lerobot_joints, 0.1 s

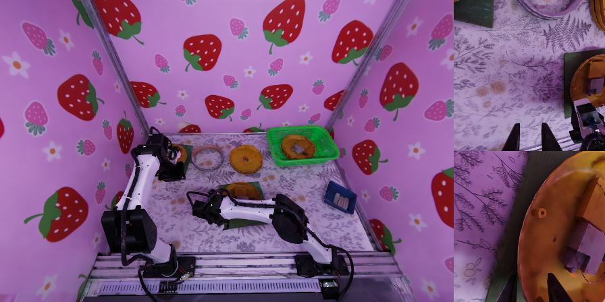R joints 72 131 105 -69 28 42, 213 66 36, 42 -23 -88, 42 -81 41, 30. L joints 3 88 83 -74 17 0, 306 272 186, 19 -28 -94, -1 -96 29, 21. Camera -118 77 874, 64 -1 -77, -1 -100 0
{"right_j1.pos": 72.3, "right_j2.pos": 131.3, "right_j3.pos": 104.6, "right_j4.pos": -69.1, "right_j5.pos": 28.0, "right_j6.pos": 41.7, "right_grip.pos": 32, "left_j1.pos": 3.0, "left_j2.pos": 88.2, "left_j3.pos": 83.2, "left_j4.pos": -74.4, "left_j5.pos": 16.7, "left_j6.pos": -0.2, "left_grip.pos": 22}

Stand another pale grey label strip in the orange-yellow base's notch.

{"right_j1.pos": 72.4, "right_j2.pos": 124.5, "right_j3.pos": 104.4, "right_j4.pos": -75.1, "right_j5.pos": 24.3, "right_j6.pos": 42.6, "right_grip.pos": 42, "left_j1.pos": 3.0, "left_j2.pos": 88.2, "left_j3.pos": 83.2, "left_j4.pos": -74.4, "left_j5.pos": 16.7, "left_j6.pos": -0.2, "left_grip.pos": 22}
